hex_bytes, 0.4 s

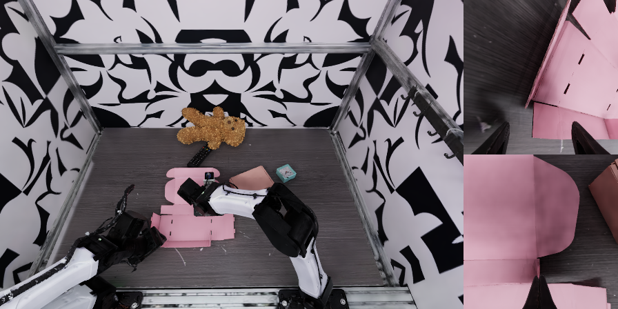R -67 835 430, 0 89 46, 100 -1 2, 1. L -245 841 290, 30 88 36, 78 -44 44, 66. Camera 878, 1 78 63, 100 -1 0

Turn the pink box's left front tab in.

800800800800800800FFF7A589A82F81281880850F
